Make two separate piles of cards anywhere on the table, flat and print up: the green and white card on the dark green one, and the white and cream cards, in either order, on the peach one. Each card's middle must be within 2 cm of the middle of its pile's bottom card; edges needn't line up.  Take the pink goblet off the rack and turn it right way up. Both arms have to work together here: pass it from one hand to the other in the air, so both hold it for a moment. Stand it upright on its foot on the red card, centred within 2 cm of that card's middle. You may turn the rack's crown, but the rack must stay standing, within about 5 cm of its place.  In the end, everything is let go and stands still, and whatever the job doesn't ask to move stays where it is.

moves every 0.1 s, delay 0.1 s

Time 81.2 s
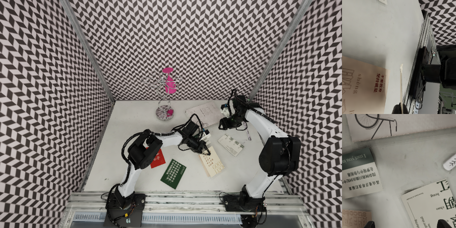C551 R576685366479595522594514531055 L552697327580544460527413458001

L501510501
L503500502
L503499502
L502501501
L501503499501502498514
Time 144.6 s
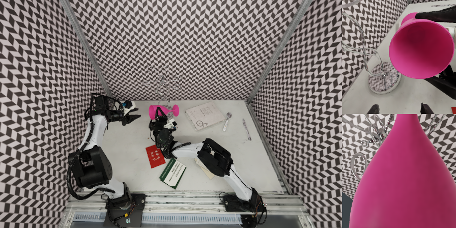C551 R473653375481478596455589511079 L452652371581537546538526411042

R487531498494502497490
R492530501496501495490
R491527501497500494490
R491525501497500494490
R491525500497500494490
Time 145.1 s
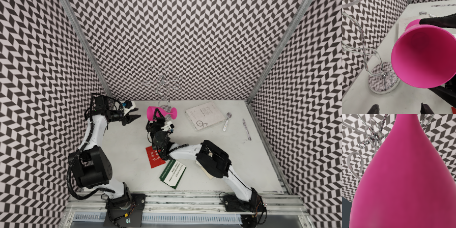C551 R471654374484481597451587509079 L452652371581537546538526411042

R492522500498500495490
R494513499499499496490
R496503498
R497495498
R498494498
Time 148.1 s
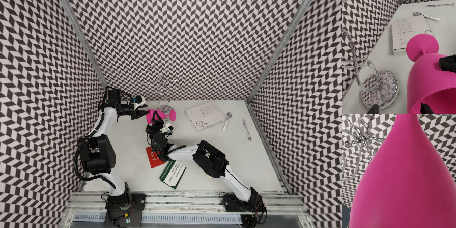C551 R469661374483484597456590507079 L463656381584540537529523407042

L508510499497501500500
L506509499
L504507499498500499460
L503505498498500499460
L503505498498500499480
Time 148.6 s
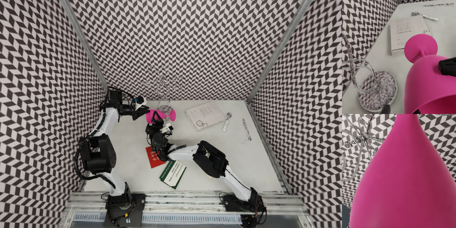C551 R469661374483484597456590507079 L465657380585540535528522407013

R499499497 L501503501499499500495
R499499498 L501503500499499500495
R499499498 L501503501499499500495
R499499498 L501503501
R499499498 L501503501
R499499498 L501503501
R499499498 L500503501
R499498498 L499502501
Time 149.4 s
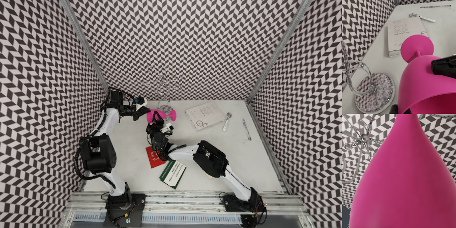C551 R470661375483485597457590507079 L466658380585539534528521406006

R499498498
R499497498
R499497498
R499497498
R503493497502502503514
R507488496503504506515
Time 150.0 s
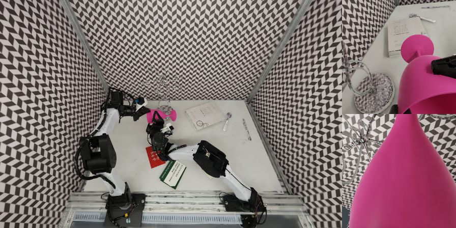C551 R470661375483485597457590507080 L466658380585539534528521406006

R511492477502504505511 L497506498498499504495
R516503464501505503500 L497509494497500507496
R518508452500503502500 L496515487494498515496
R516511449499503502500 L495517481493498522496
R527509462499504501500 L498513471491499528496
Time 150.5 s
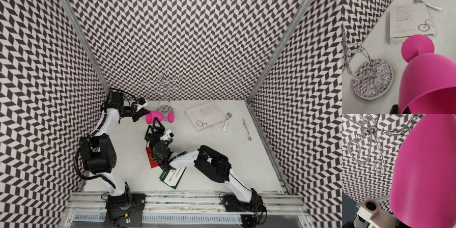C551 R470659359481482597454588508093 L463664380578551537534515407005

R537508477498506499500 L500506464490501531496
R550504483498508498500 L499500459489502533496
R557499483498508498500 L498499457488502533496
R559498479498507497500 L497502452485503533496
R556500474497505496500 L497504449484503533496
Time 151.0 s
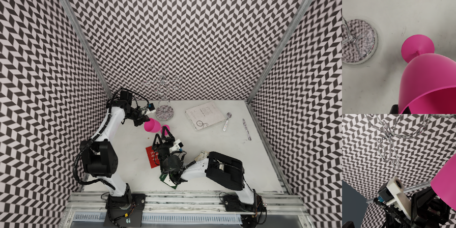C551 R484655343482481597452587508093 L463670369551582528531513406005

R549503476497504495500 L498504447483504532496
R545506479497504495500 L500504446483504531496
R534509486497504494500 L501503450484505528496
R526513491497503493500 L503504454485506525496
R514516499498503493500 L503504464488506519496
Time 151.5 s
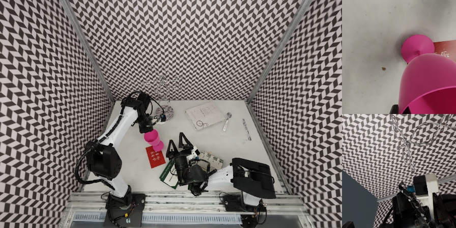C551 R503649331482481596450586508093 L466673353516598510523506403005

R505519505498503492500 L504504472490507513496
R500520508498503492500 L501503481492505508496
R498521508497503492500 L499500486493504504496
R498521508497503492500 L499499489494504502496
R498521508497503492500 L500499489494504501496
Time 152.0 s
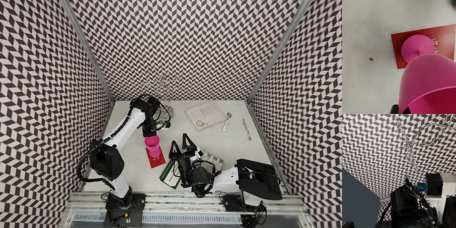C551 R505648329482480596449586508093 L467675347502600505520505402005

R498521508497503492500 L501498490494505500496
R498521508497503492500 L502499490494505500496
R498520507497503492500 L502498491495505500496
R498518505498502493500 L503498493496504499496
R499513505499502495500 L503498495498503499496
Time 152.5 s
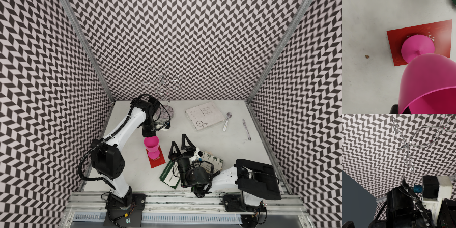C551 R504651330481482597453588507093 L467675346500600501519501402005

R501507504 L503499497
R502502502 L502500499
hold
hold
hold
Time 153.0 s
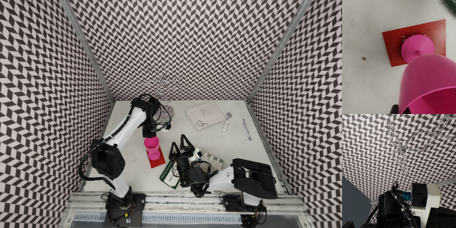C551 R504653331482484597456589507093 L468674345501600500516500401005

hold
L501505503501500499496
L502509504502500498496
L502511504502500498496
L501512503
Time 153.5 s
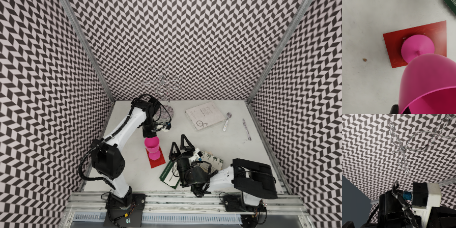C551 R504653331482484597456589507093 L468675345501600500516500401005

L500509503
L500508502
L499508501
L499508501
L499507500
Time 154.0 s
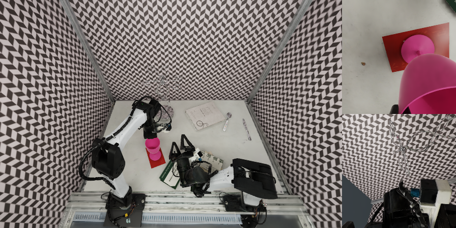C551 R504653331483483597456589507093 L468678345502600500516500401005

L498507500
L498505499
L498505500
L496505494498499501532
L493504487495499502532
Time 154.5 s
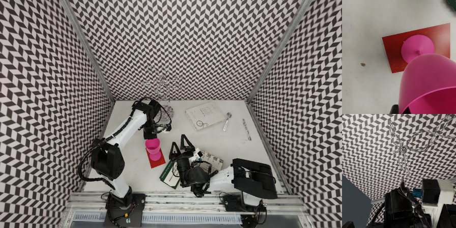C551 R505653331483483597456589507093 L468679345502600501516500401009

L493492487495499502523
L493480488495499502500
L497467499500499500500
L502461508505500498500
L502468509508500495500
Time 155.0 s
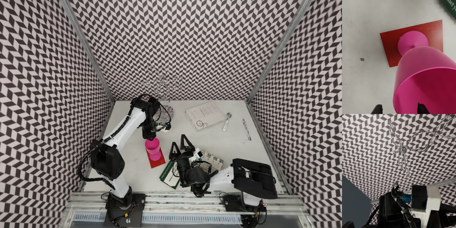C551 R505653331483483597456589507093 L468672345502600501516500401035

L501475506510500494500
L499474501513500492500
L499464501518500490500
L498461500520499490500
L497464501518499491500
